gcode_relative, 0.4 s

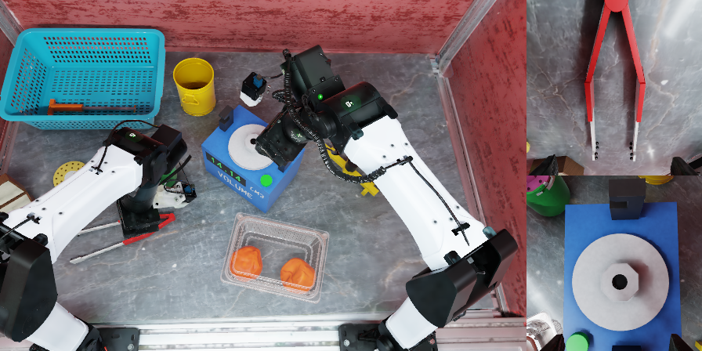R 360 -55 225, 29 40 -87, 80 -60 -1, 59. L 245 223 87, -11 32 -94, -95 -32 0, 67. Camera 13 2 851, 39 -6 -92, -2 -100 6

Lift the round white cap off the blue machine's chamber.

T1 G91 G1 X1.6 Y3.1 Z-2.7 A0.4 B-0.1 C-0.1 S60.1
T2 G91 G1 X0.0 Y0.0 Z0.0 A0.0 B0.0 C0.0 S67.9
